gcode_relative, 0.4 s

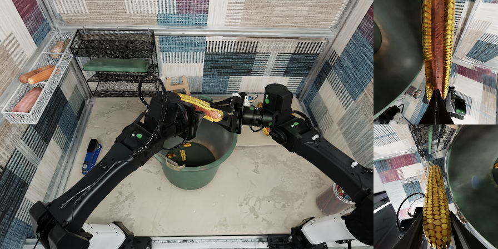R 320 -8 352, 30 94 -17, -25 -10 -96, 47. L 308 37 359, 66 -65 -38, 42 -10 90, 0. Camera -147 94 885, 62 -2 -79, -2 -100 1

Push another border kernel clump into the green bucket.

T1 G91 G1 X0.0 Y0.0 Z0.0 A0.0 B0.0 C0.0 S2.6
T2 G91 G1 X1.4 Y-0.7 Z-0.5
